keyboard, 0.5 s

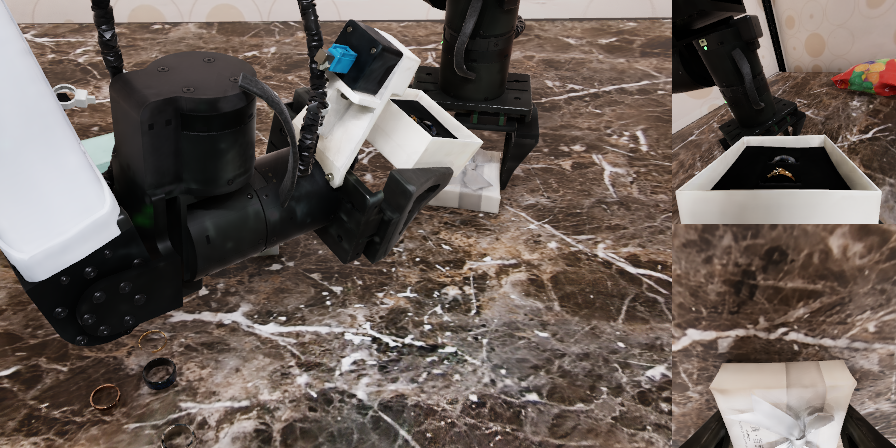R 116 379 523, 0 100 -2, 98 -1 -19, 75. L 48 286 420, 76 12 64, 61 22 -76, 69. Camera 397, 0 65 76, 100 1 0

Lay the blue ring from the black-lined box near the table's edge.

R> a4 r49 s2 z15 L> x4
